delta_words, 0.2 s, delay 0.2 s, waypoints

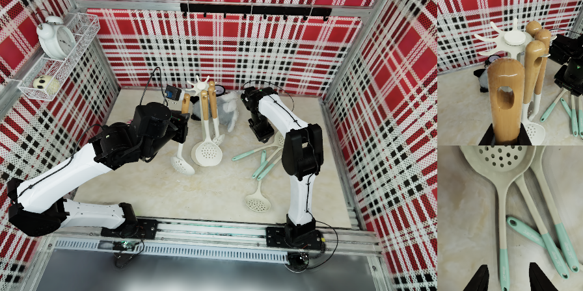R 190 765 559, 25 97 6, 37 -4 -93, 37. L -100 514 454, 38 38 84, 91 2 -42, 20. Camera 885, 1 83 56, 100 -1 0

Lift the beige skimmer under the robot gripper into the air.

R left 10 down 60 away 10 tipaway 0 close 6 L right 8 down 4 away 10 ccw 1 tipleft 1 close 20
